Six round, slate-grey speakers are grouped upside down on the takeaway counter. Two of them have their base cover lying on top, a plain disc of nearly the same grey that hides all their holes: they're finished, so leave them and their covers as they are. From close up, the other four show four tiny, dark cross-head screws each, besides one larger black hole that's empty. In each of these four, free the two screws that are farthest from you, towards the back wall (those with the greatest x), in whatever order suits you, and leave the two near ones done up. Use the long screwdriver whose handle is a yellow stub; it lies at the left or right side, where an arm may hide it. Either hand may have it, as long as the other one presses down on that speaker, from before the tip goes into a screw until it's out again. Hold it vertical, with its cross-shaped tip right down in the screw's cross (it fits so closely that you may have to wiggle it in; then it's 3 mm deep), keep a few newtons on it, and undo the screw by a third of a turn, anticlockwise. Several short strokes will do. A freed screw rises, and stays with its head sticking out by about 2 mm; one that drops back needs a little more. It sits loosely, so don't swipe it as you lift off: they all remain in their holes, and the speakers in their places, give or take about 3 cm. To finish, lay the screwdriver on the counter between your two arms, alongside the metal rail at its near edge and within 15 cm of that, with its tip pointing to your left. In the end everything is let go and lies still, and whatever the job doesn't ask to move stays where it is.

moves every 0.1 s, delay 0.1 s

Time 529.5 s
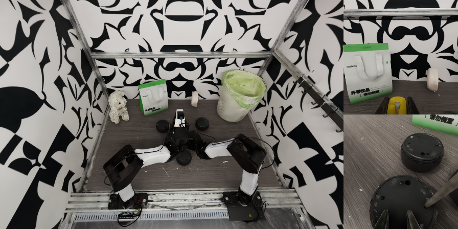C551 R508714368432552552561501579022 L513658377492495600600501508022

R506513490495498495500 L497415499510497487490
R501498498500499500500 L499444500506498492490
R496484505504500504500 L500488499501498499490
R492465509508500508500 L504517502495505507490
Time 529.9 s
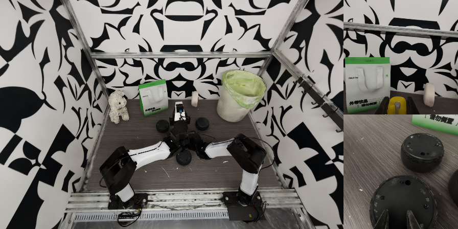C551 R508714368432552552561501579022 L511640377488489599599491511022

R489447512511499510500 L510519507493511511490
R494435513513499512500 L515497508496517507490
R499424514515498513500 L514478507500521501490
R513422515517498514500 L523473504502522497490
